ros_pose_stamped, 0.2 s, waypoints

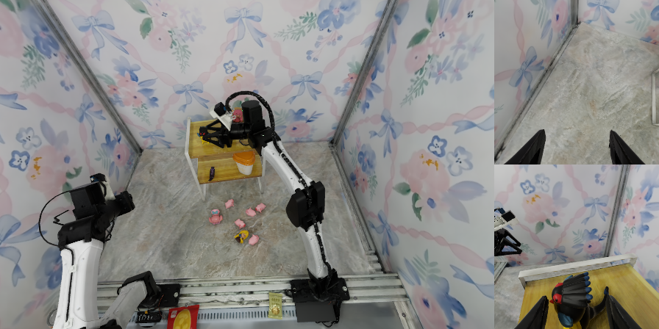R 462 74 380, 13 98 -13, 99 -13 0, 54. L 267 393 255, 71 25 -66, 36 -93 4, 65. Camera -100 -71 892, 62 1 -78, -3 -100 -3
right_pose: {position: {x: 0.4624, y: 0.0743, z: 0.3799}, orientation: {x: -0.566, y: -0.494, z: -0.495, w: 0.436}}
right_gripper: {position: 0.0544}
left_pose: {position: {x: 0.2667, y: 0.3926, z: 0.2553}, orientation: {x: -0.895, y: -0.177, z: -0.407, w: 0.058}}
left_gripper: {position: 0.0645}

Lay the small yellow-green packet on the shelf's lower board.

right_pose: {position: {x: 0.4555, y: 0.0452, z: 0.4045}, orientation: {x: -0.577, y: -0.489, z: -0.495, w: 0.428}}
right_gripper: {position: 0.0545}
left_pose: {position: {x: 0.2620, y: 0.3587, z: 0.2313}, orientation: {x: -0.918, y: -0.194, z: -0.342, w: 0.050}}
left_gripper: {position: 0.0650}
